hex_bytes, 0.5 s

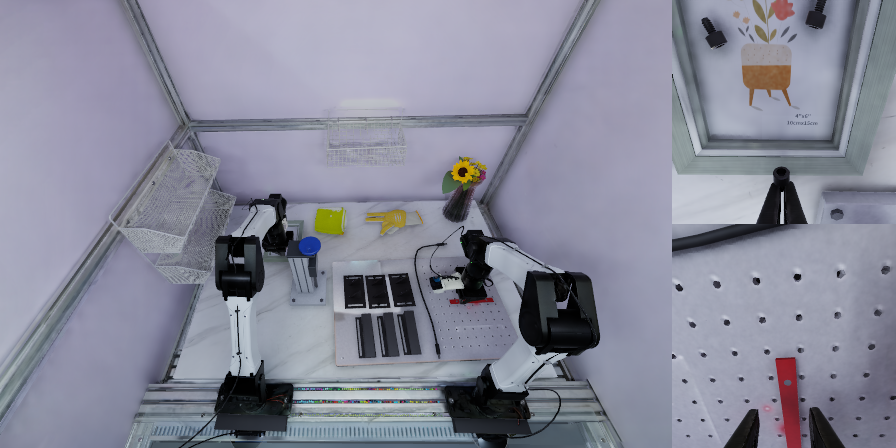R 377 821 390, -1 100 -5, 4 5 100, 30. L -216 826 570, 0 100 3, 100 0 1, 3. Camera 879, -2 76 65, 100 3 0

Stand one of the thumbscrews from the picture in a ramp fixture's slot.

90C7AE79B8B87D2A40AC75897B66D37818D58D1FFF
